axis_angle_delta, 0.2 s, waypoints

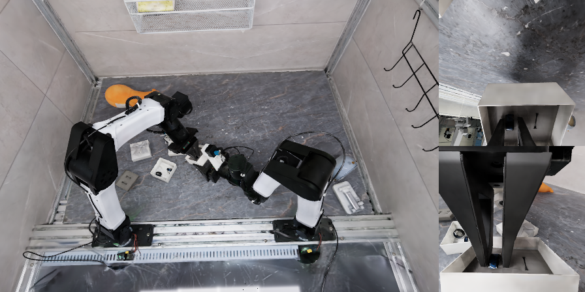R 247 33 79, 57 79 -22, 81 -58 0, 69. L 248 54 103, -32 -43 -85, 81 -59 -1, 15. Camera -122 -36 829, 49 1 -87, -3 -100 -2

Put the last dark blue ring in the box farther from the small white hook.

right position: 0.1 0.0 -0.1; rotation: -0.70 -0.38 -0.60 0.2; gripper: 6.4
left position: -0.1 0.1 -0.1; rotation: 0.28 0.96 -0.01 0.4; gripper: 0.3
